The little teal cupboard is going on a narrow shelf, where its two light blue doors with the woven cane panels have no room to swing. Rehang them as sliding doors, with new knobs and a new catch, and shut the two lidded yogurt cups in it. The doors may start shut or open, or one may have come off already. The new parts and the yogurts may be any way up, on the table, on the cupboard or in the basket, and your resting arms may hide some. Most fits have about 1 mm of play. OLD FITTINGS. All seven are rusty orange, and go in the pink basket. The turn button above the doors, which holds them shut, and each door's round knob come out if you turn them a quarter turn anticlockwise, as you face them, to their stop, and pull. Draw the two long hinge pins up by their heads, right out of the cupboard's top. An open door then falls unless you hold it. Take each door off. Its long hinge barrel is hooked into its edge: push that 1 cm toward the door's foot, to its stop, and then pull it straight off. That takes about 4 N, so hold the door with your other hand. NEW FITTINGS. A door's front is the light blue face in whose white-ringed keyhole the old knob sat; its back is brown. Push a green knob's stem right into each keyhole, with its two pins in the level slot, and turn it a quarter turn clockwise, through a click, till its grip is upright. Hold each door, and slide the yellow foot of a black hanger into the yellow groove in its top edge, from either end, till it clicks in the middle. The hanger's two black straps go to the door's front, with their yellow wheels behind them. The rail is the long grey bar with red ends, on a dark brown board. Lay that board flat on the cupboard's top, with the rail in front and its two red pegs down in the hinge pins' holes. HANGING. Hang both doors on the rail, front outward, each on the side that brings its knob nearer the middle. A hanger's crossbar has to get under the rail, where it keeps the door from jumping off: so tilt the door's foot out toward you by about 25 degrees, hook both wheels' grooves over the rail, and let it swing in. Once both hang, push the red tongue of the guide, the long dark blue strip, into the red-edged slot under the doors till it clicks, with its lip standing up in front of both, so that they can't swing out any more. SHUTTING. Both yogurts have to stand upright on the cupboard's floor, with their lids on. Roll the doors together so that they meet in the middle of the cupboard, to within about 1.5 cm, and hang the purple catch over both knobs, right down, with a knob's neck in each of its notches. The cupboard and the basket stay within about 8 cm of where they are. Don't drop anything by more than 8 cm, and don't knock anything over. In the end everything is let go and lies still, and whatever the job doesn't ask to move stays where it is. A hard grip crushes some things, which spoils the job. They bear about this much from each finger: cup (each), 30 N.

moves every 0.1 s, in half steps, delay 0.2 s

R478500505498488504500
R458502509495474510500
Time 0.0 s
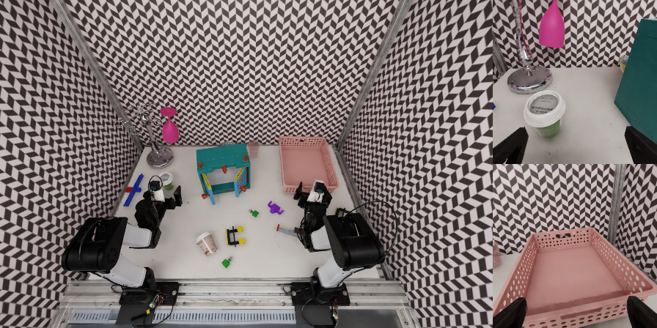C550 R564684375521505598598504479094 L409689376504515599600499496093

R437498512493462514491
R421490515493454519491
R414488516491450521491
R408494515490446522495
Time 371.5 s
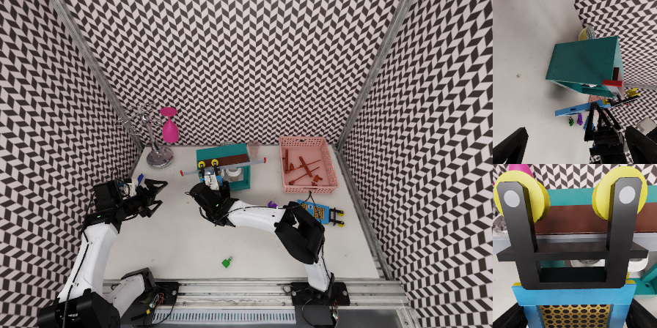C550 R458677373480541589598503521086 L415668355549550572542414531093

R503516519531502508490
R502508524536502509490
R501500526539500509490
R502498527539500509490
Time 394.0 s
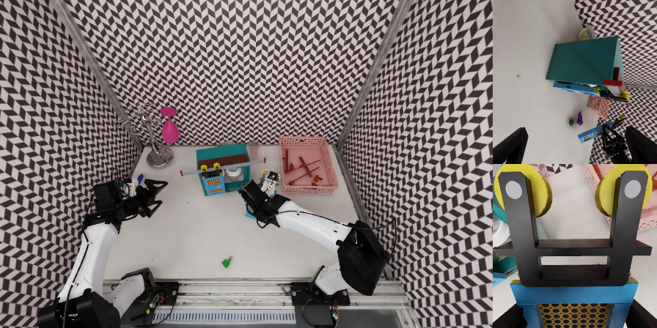C550 R510683362507567574595517475086 L415668355549550572542414531093

R429452534533468493490
R435452532530470495490
R439452531529472497490
R438454529527474498490
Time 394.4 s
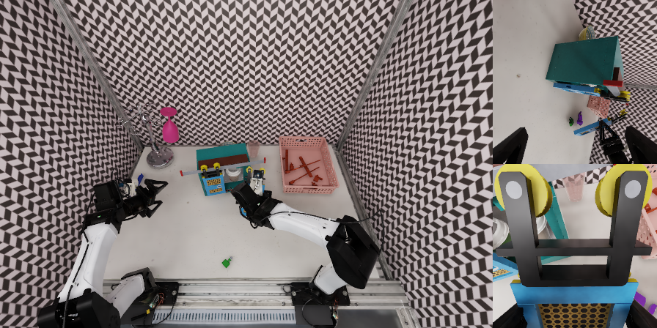C550 R500682366498559580600509496086 L415668355549550572542414531093

R441456524524476500490
R444460521521478503490
R447460519520480504490
R449460517518482506490
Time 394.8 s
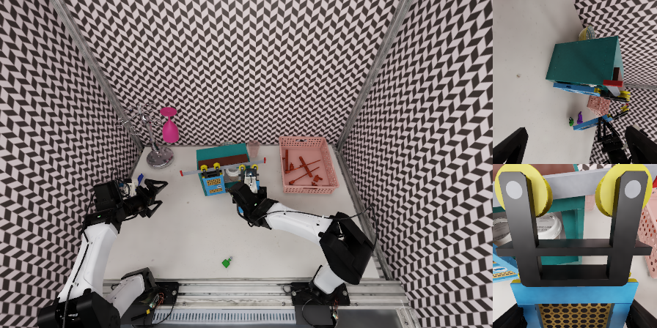C550 R496682369494555584600502506086 L415668355549550572542414531093

R451460516516482507490
R449458514515484508490
R449456514516484510490
R451454516518484511490
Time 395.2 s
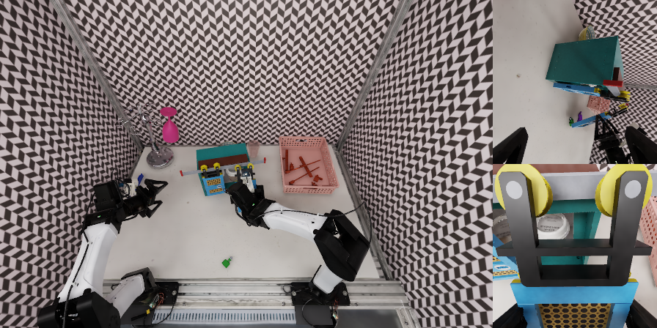C550 R493683371491553584599497512086 L415668355549550572542414531093

R454448513517486514490
R458444512516490515490
R462446511516492515490
R464448510514492517490
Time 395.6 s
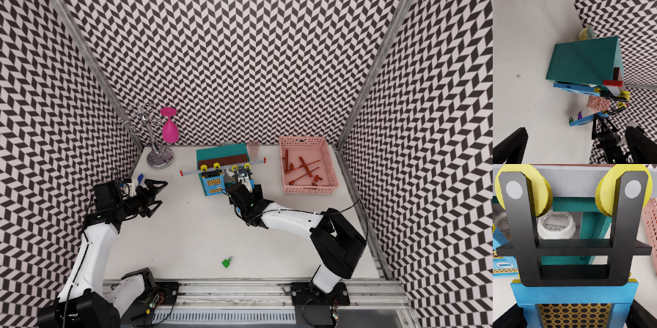C550 R491684372489553584599495516086 L415668355549550572542414531093

R464448510514492517490
R464448510514494517490
R468450509513494515490
R475458508510496512490
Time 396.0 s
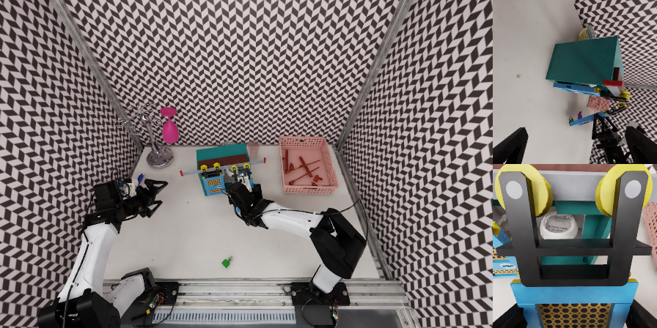C550 R490683372488552585598495517086 L415668355549550572542414531093

R488472505506498508490
R497486503
R500494500
R502496499
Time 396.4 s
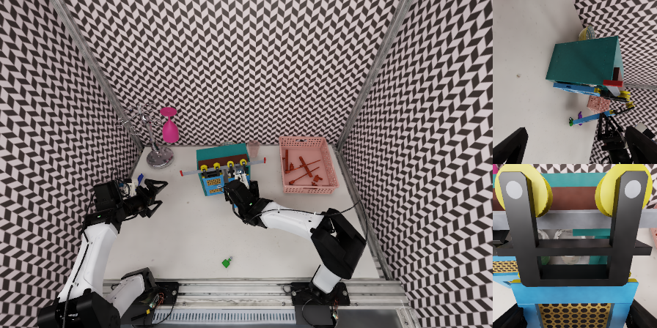C550 R487678373483547587598500519085 L415668355549550572542414531093

R502496499
R502496499
R502496499
R502496499
R502496499
R502496499
R502496499
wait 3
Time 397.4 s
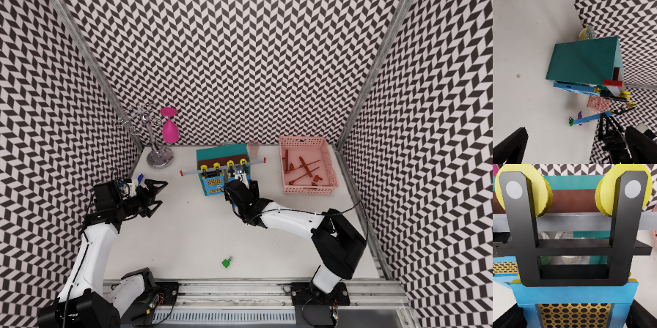C550 R486677373483547587598500519085 L415668355549550572542414531093

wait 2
R501504507503500500490
R499504514
R498504523506500500490
R498508528507500502490
R495510534508500501490
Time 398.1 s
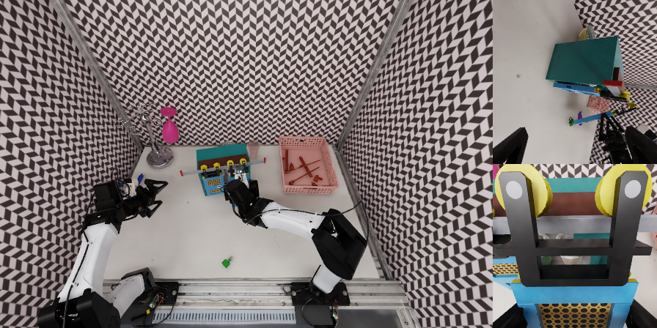C550 R486677373482546587598500520085 L415668355549550572542414531093

R497518539507500499490
R498526538506500498490
R499526535
R498520528
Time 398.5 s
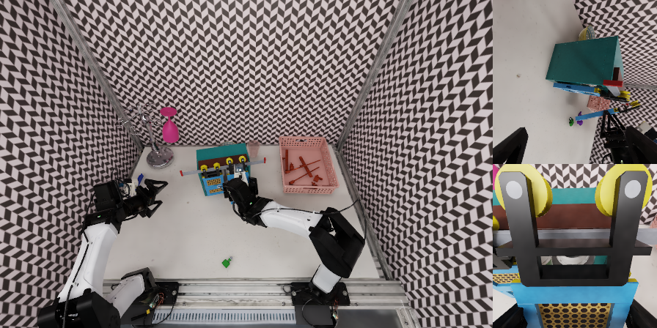C550 R485676376481542589598501520085 L415668355549550572542414531093

R498518520
R497522515
R499530514
R500530513
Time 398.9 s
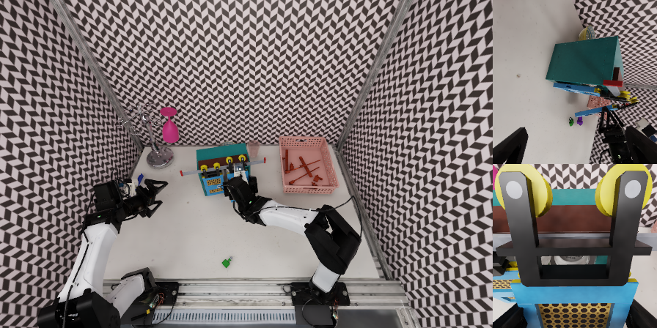C550 R485677378481541589598500521085 L415668355549550572542414531093

R502536512500502497490
R505540509502502499490
R506542508
R508550506
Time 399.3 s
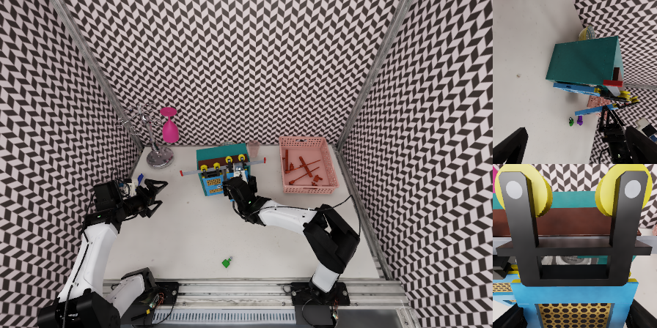C550 R484677379480539590598502521085 L415668355549550572542414531093

R509556508499502493490
R509554508498502491490
R511550507498502491490
R512544505496502493490
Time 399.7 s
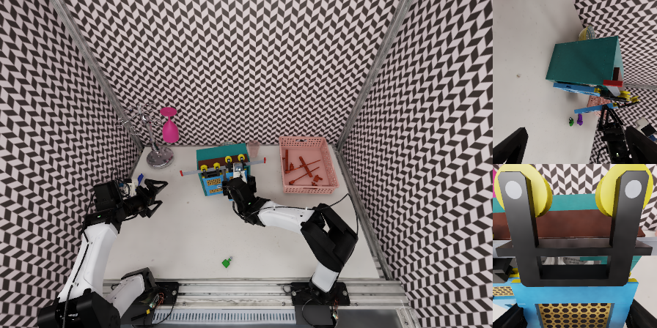C550 R483677379479537591598503521085 L415668355549550572542414531093

R514542504496504493490
R514544504496504493490
R514544504496504493490
R514540504496504493490
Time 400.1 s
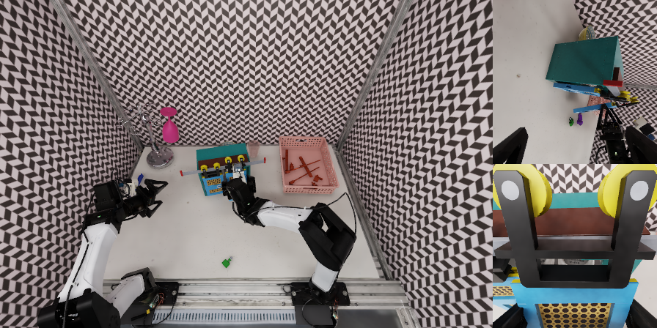C550 R483678380479537591598502521085 L415668355549550572542414531093

R513524502498502494490
R508506503
R506502500
hold
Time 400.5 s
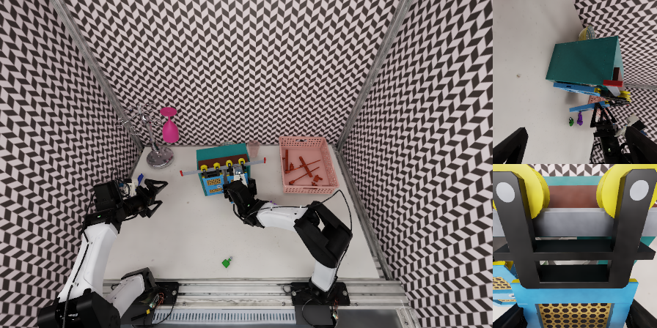C550 R484683380481539590598500521085 L415668355549550572542414531093

hold
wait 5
R500496506508500503490
R498490513518502506490
R496488517525502508490
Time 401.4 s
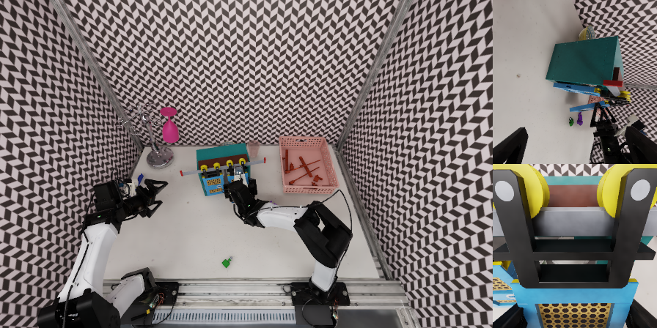C550 R485683380481538591598499520085 L415668355549550572542414531093

R493488522531502508490
R493486522535500510490
R494486524538500510490
R494482524539500512490
